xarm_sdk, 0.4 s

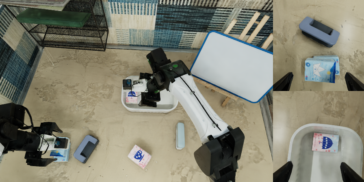R 441 8 99, 2 48 -87, 99 11 8, 88. L 214 303 98, 7 -37 -93, -100 -2 -7, 91. Camera 145 -3 762, 42 4 -91, 8 -100 -1
right.set_servo_cartesian([440.7, 7.6, 98.6, 174.5, -28.5, 99.0])
right.set_gripper_position(803)
left.set_servo_cartesian([214.4, 303.5, 97.6, -176.0, -21.8, -90.3])
left.set_gripper_position(830)

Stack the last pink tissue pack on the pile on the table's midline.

right.set_servo_cartesian([459.0, 13.8, 99.1, 177.7, -35.9, 94.3])
right.set_gripper_position(795)
left.set_gripper_position(835)
